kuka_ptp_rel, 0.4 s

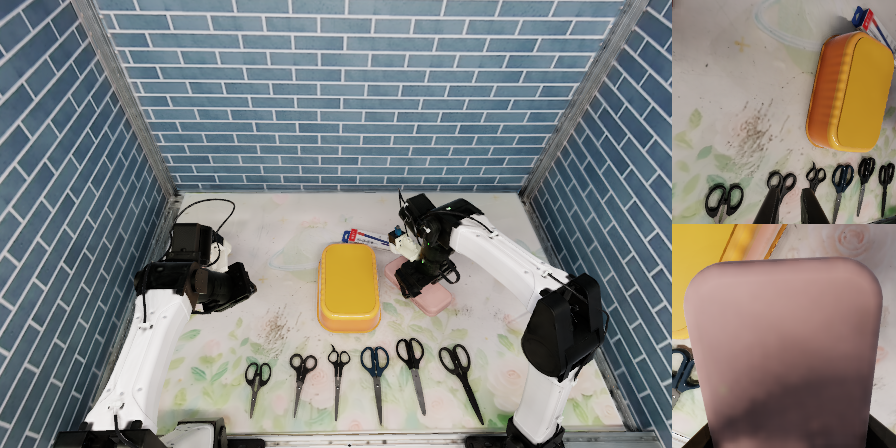R joints 28 109 97 -76 -1 -6, 321 -131 137, 2 5 -100, 56 -83 -3, 70. L joints 1 69 63 -57 23 -22, 278 244 192, 41 -39 -83, 18 -85 49, 12. Camera -118 78 887, 64 -2 -77, -1 -100 2

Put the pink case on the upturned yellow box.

R: PTP_REL {A1 3.72, A2 6.33, A3 7.78, A4 -0.33, A5 -1.46, A6 -12.98}
R: GRIP(64.3)
L: GRIP(10.8)
